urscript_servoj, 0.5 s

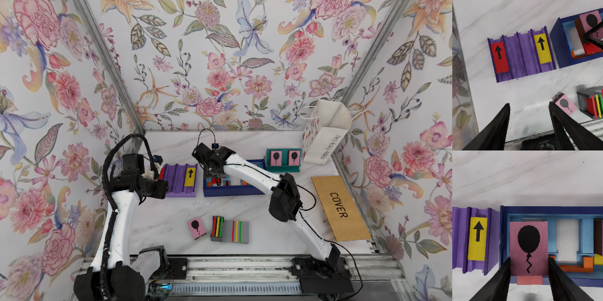R joints 54 140 135 -66 19 47, 369 103 120, 44 6 -90, 6 -100 -3, 53. L joints 10 62 57 -59 10 20, 251 319 191, 47 -10 -88, -20 -98 0, 61. Camera -135 57 881, 64 0 -77, -1 -100 0
servoj([0.9381, 2.4413, 2.3560, -1.1495, 0.3251, 0.8137]) # right
rq_move(110) # right
servoj([0.1762, 1.0794, 0.9978, -1.0230, 0.1778, 0.3437]) # left
rq_move(89) # left

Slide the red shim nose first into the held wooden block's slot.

servoj([0.9277, 2.4160, 2.1798, -0.9940, 0.3752, 0.8134]) # right
rq_move(145) # right
rq_move(86) # left
